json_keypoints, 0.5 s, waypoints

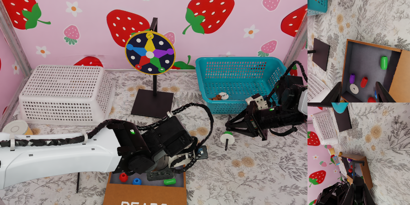R 333 -229 135, 24 75 -61, -29 -55 -78, 14. L 225 -29 134, 50 -25 -83, -87 -12 -48, 53. Camera -119 0 714, 69 1 -73, 1 -100 0
{"right": {"points": [304.2, -319.5, 209.0, 337.9, -219.8, 148.8, 328.1, -238.7, 121.8]}, "left": {"points": [165.6, 1.9, 233.2, 193.6, -32.8, 115.9, 256.9, -24.3, 151.3]}}

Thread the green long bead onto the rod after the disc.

{"right": {"points": [303.4, -326.6, 203.5, 328.9, -227.2, 140.4, 323.1, -237.9, 124.5]}, "left": {"points": [199.1, -18.2, 233.2, 176.0, -33.7, 110.8, 248.9, -26.8, 118.3]}}
